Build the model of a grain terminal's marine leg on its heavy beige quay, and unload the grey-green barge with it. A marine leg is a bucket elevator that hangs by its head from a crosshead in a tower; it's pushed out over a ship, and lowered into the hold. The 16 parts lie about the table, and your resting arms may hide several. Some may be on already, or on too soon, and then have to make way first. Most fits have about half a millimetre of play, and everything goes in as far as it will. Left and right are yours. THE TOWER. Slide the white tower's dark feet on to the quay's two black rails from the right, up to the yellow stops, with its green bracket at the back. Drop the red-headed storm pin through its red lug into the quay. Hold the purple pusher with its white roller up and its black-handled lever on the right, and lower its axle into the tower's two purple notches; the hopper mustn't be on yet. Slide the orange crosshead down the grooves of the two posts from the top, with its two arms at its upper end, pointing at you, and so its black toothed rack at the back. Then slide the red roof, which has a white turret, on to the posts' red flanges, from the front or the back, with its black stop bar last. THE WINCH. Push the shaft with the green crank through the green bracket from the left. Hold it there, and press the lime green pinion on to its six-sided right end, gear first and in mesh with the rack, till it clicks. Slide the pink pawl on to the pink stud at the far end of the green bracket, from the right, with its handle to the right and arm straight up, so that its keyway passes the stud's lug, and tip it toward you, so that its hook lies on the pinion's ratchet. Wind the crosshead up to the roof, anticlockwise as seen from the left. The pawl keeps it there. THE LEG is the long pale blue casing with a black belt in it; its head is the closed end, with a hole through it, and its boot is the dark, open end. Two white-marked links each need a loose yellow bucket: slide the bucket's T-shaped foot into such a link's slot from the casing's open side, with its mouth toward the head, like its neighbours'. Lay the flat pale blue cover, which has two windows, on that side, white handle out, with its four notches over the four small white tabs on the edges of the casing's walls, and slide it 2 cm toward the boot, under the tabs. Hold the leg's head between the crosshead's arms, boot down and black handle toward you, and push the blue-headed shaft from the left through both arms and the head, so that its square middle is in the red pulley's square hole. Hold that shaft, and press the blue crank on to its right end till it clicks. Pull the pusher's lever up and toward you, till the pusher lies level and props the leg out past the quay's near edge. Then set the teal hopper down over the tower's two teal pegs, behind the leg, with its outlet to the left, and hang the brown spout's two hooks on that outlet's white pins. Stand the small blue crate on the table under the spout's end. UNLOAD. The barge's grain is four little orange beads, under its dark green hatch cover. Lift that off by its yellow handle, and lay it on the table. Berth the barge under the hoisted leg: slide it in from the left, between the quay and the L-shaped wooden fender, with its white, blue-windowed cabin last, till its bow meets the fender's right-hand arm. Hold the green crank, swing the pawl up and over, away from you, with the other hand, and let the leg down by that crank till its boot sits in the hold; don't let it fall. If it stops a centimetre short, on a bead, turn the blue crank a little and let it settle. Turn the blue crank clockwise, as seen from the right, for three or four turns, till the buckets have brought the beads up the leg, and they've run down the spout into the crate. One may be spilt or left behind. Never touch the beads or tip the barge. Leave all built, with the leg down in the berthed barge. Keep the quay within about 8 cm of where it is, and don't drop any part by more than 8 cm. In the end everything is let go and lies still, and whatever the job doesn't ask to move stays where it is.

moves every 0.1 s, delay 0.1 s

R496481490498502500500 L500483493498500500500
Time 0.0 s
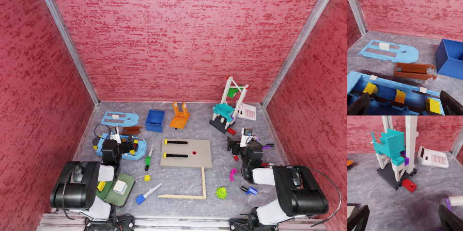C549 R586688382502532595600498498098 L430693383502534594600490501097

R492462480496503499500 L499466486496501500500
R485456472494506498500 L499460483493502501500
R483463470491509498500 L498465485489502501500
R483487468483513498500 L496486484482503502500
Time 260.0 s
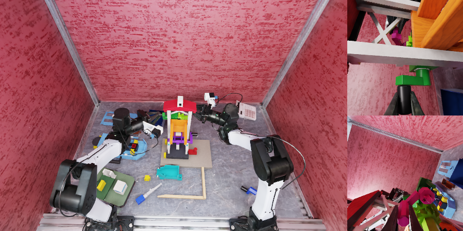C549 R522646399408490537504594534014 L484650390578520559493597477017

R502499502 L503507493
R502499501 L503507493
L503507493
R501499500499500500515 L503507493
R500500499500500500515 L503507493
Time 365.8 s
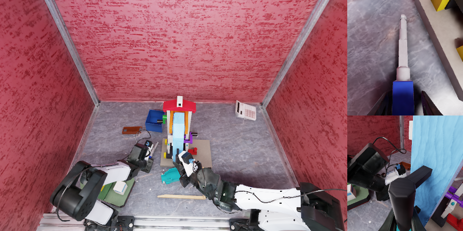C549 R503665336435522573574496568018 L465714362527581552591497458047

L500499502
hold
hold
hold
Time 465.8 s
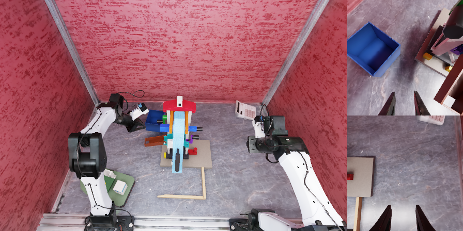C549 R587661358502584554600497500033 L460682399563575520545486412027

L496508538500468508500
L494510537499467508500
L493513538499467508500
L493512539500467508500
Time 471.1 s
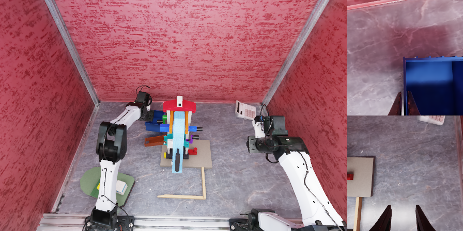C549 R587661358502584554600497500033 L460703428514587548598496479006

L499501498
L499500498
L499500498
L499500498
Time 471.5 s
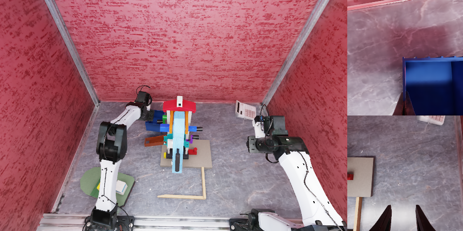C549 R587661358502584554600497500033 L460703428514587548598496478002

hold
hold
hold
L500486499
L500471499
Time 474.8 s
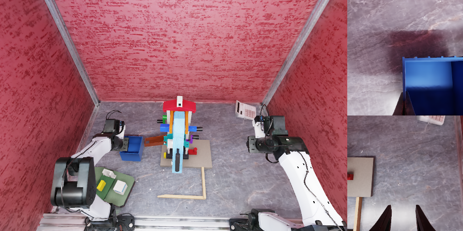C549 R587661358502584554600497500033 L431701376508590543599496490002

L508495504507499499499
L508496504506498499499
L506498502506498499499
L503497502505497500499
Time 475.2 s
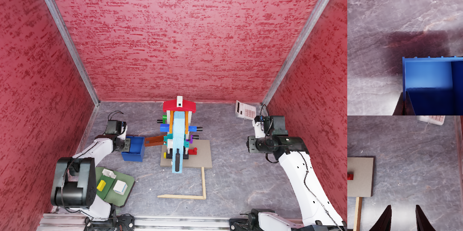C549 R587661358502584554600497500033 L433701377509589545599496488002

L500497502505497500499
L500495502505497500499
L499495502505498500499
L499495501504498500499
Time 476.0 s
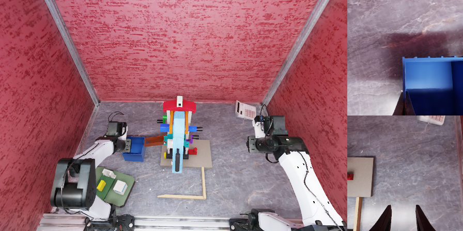C549 R587661358502584554600497500033 L434702377509588547599496490002

L500497502
hold
hold
hold
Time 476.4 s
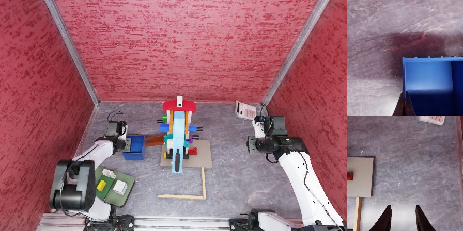C549 R587661358502584554600497500033 L434700377509586550599495490002

hold
L508502499
L515503500
L524503500
L528503500
L518503500
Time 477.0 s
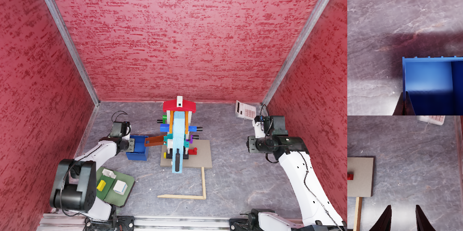C549 R587661358502584554600497500033 L440700377510586549599496488002

L515503501
L513503501
L514504502
L512504502
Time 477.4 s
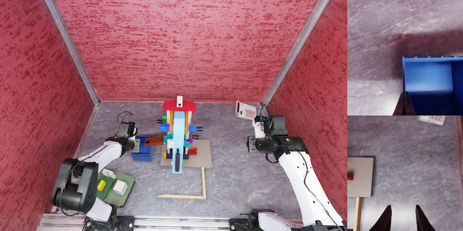C549 R587661358502584554600497500033 L447700376510586550599495489002

L509504503
L507504504
L508503505
L508503505
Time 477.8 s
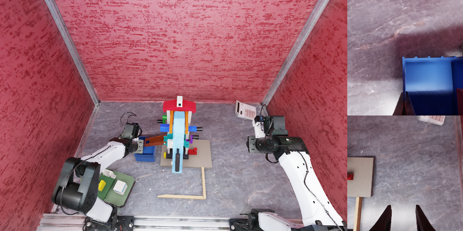C549 R587661358502584554600497500033 L450701375509586549599495489002

L506502506
L505503507
L504504508
L503504508
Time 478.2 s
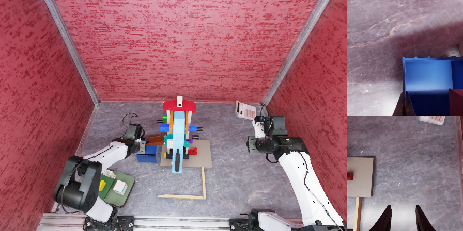C549 R587661358502584554600497500033 L452702375509587549599495489002

L502502507
L501501506
L500501506
L500501506
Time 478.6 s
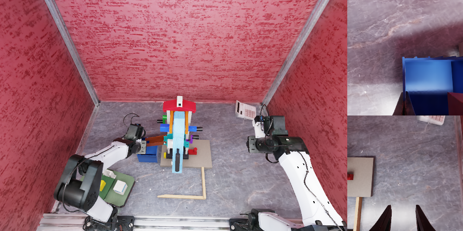C549 R587661358502584554600497500033 L453703375509587549599495490002

L500501506
L500500505
L500500503
hold
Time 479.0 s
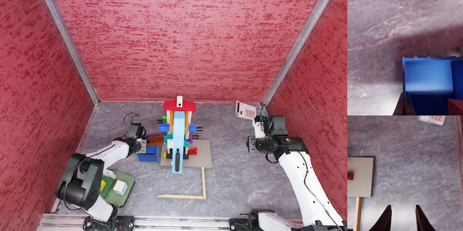C549 R587661358502584554600497500033 L453703376509586550599496490002

hold
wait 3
L500501499499500500522
L500501499499500500522
L500501499499500500516
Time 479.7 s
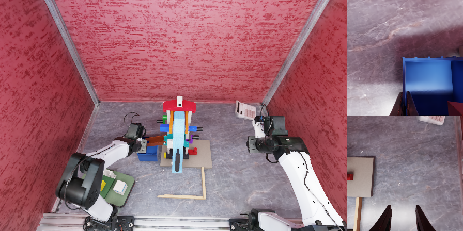C549 R587661358502584554600497500033 L453702377508586550599496490015

L499502498
L499503497
L499502497
L499502498
L500502498
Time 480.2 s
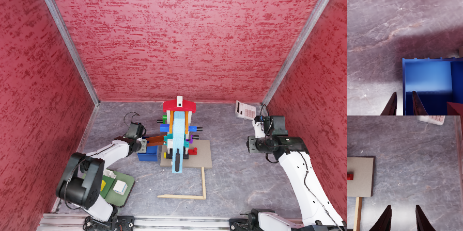C549 R587661358502584554600497500033 L453702377508586549599496490023

L500488491
L500475484
L497469476499496498500
L496465474499491496500
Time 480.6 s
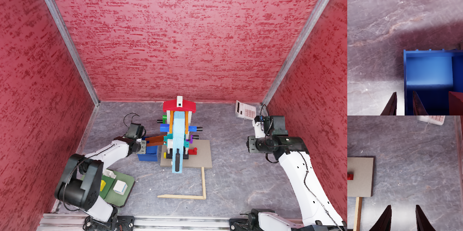C549 R587661358502584554600497500033 L453701374508588547599496491023

L492473470495484495500
L489484466491479494500
L486490462488476493500
L485491460488474493500
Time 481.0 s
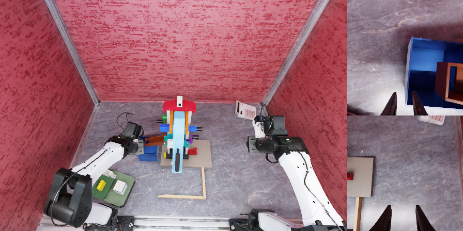C549 R587661358502584554600497500033 L451693366506589544599490505023

L485489461489473493540
L485488461489473492540
L485489461489473492522
L485489460488473492500
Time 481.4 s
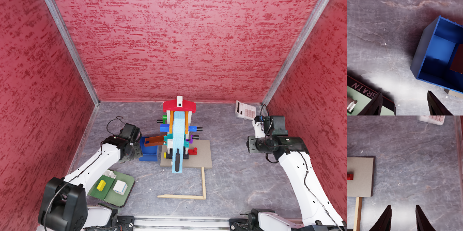C549 R587661358502584554600497500033 L448691356503593536595487527063

L485490460488472492500
L485490459488472491500
L486491458488473491500
L487492458487473491500
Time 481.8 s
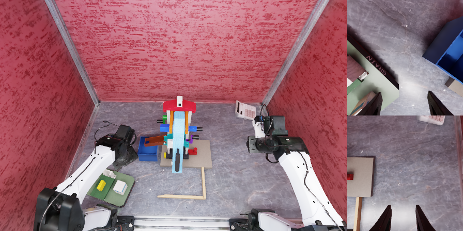C549 R587661358502584554600497500033 L444688346501596527584484552064

L490496458487473491500
L491499458487473491500
L492503459488475492500
L493507461488477493500
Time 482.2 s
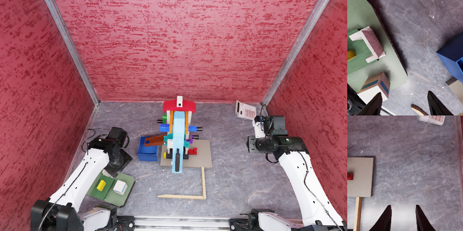C549 R587661358502584554600497500033 L441686336504598518566484573064

L495511463488481494500
L498510471490487496500
L498508475492489496500
L498507477493490496500
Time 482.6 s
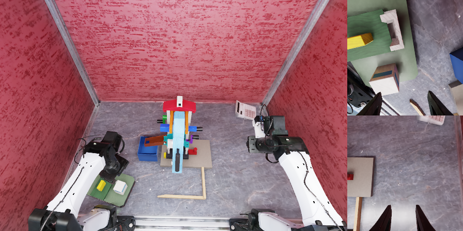C549 R587661358502584554600497500033 L439688328507599511549487586064

L497508477493490497500
L498508477493491497500
L498508478493492497500
L498507478493492497500
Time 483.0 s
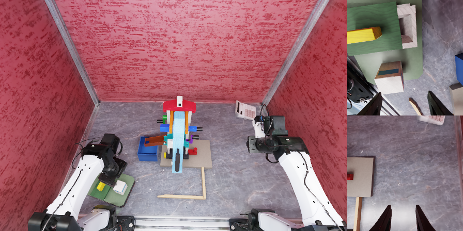C549 R587661358502584554600497500033 L439689325509599509541488590064

L498507478493492497500
L499506481493494498500
L500505483494496499500
L500504485495498499500
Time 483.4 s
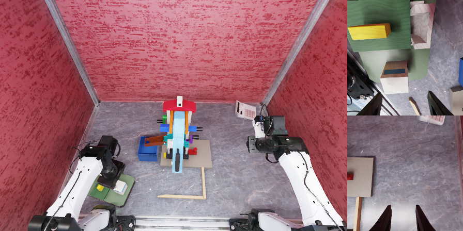C549 R587661358502584554600497500033 L438690323510599507535490593064

L500504486495498499500
L500504486495499499500
L500504486495499499500
L500503488496499499500
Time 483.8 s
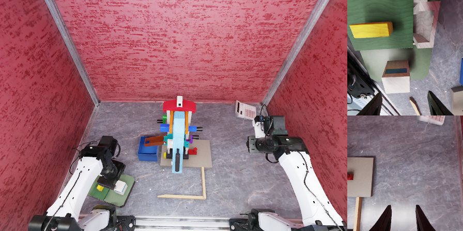C549 R587661358502584554600497500033 L439690322510599506535491593064

L500502492
L500501496
hold
hold
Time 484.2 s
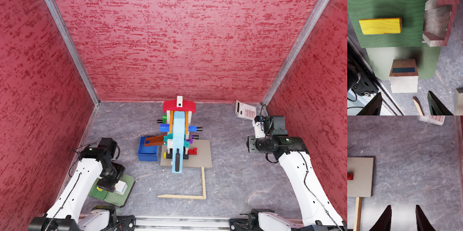C549 R587661358502584554600497500033 L438690319511599503534494594064

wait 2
L500509500
L500516499500499501500
L500519501
L501516505503499501500
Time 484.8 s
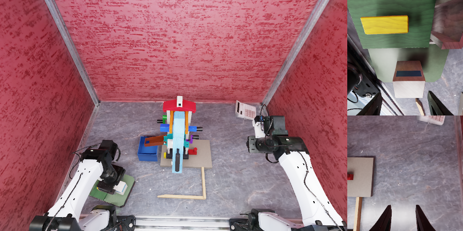C549 R587661358502584554600497500033 L438694317511599500533497594064

L501513509504500500500
L501511509504501500500
L501510508504501500500
L502509508503501500500
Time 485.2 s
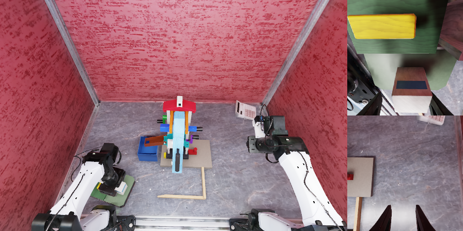C549 R587661358502584554600497500033 L438698317510599501532496595064

L502508507503501500500
L502507507
L502507506
L502505506
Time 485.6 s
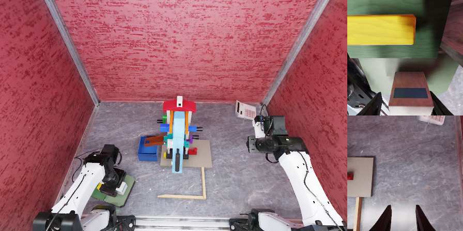C549 R587661358502584554600497500033 L438701318510599502532495595064

L502503506
L502502505
L502502504
L502501504
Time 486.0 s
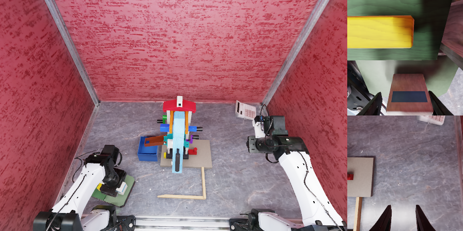C549 R587661358502584554600497500033 L438701318510599502531494595064

L502501504
L501501504
L501500503
L501500502500501500460
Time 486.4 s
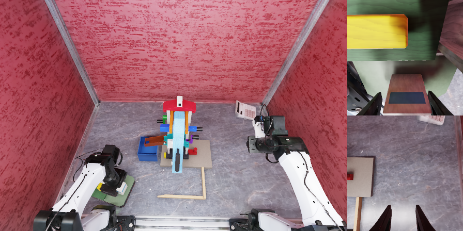C549 R587661358502584554600497500033 L439702319511599503532494595064

L500500501500501500460
L500499500500500500460
L500499500500500501460
L500499500500500501460
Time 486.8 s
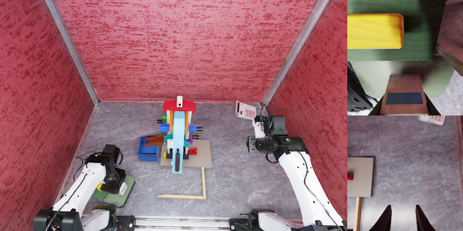C549 R587661358502584554600497500033 L439702319511599503532494594044

L499499500500500500460
hold
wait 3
L499499504500509500490
L498498509500517500490
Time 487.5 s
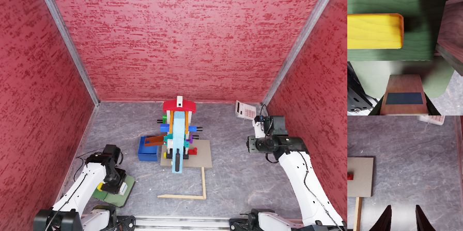C549 R587661358502584554600497500033 L439702319511599503533494594044

L496498512500524500490
L494498513501528500490
L491498511502529500490
L489498510502530500490
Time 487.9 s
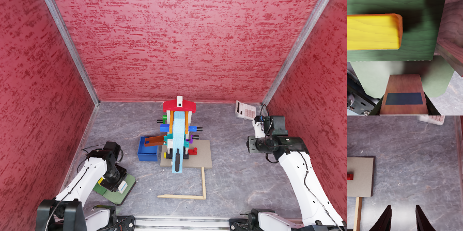C549 R587661358502584554600497500033 L438702322511599499551495586044

L486498508502531500490
L484498507502532501490
L482498505502532501490
L480498503502532501490
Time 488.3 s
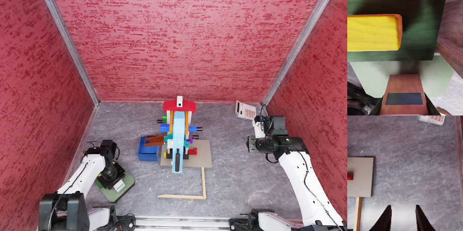C549 R587661358502584554600497500033 L434702324512599497569494572044

L477498502502533501490
L476498502503533501490
L476498501503534501490
L476498501503534501490
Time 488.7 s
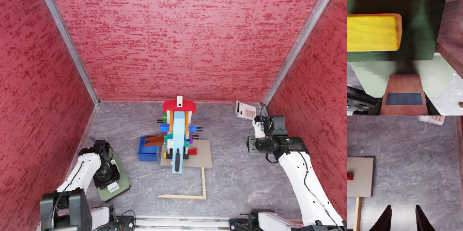C549 R587661358502584554600497500033 L427702324511599493588494547044

L476498501503534501490
L476498501503534501490
L476498502503533501490
L476498502503533501490
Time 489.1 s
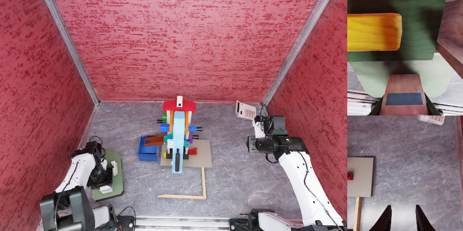C549 R587661358502584554600497500033 L421702323509599490597493523044

L476498502503533501490
L476498503503534500490
L478498504503534500490
L479498505504534500490
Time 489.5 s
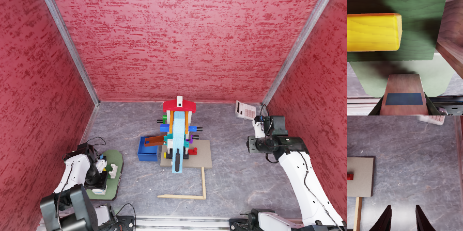C549 R587661358502584554600497500033 L413702322505599487599493491044

L482498505504534500490
L483498506504533500490
L486498508504533500490
L487498509504533499490
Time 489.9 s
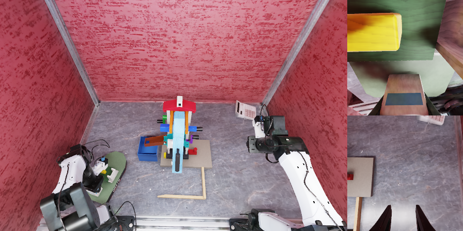C549 R587661358502584554600497500033 L409702322503599486594493466044

L490498511504532499490
L492498512504532499490
L496498514504532499490
L499499516504532499490
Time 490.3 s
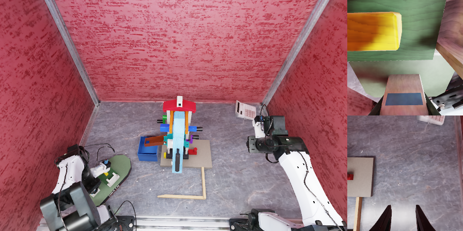C549 R587661358502584554600497500033 L407702323499599485577492437044

L504499518504531499490
L508499519504531498490
L514499521504531498490
L517499521504531498490
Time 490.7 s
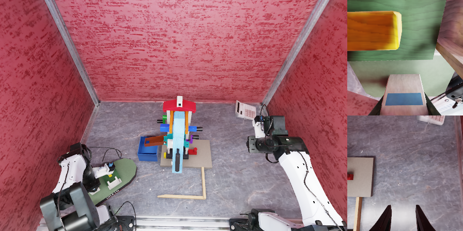C549 R587661358502584554600497500033 L407702325495599486559492420044

L523499523504530497490
L526499524503529497490
L530499525503527497490
L531499524503523497490
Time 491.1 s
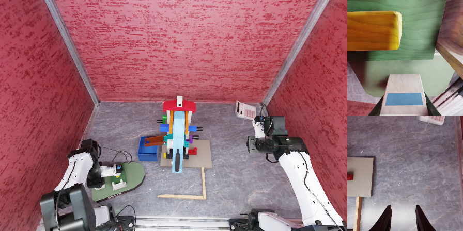C549 R587661358502584554600497500033 L415702331490599488528492404044

L529499521503519496490
L525499518502515496490
L522499516502512496490
L520499514502510496490
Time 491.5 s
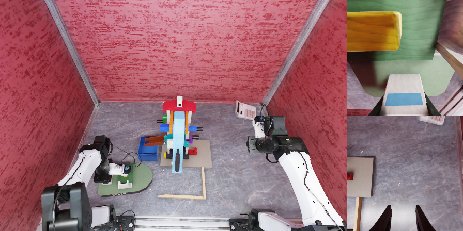C549 R587661358502584554600497500033 L422702336488599491510492401044

L518499512502508496490
L516499510502506495490
L515499510502506495490
L515499510502506495490
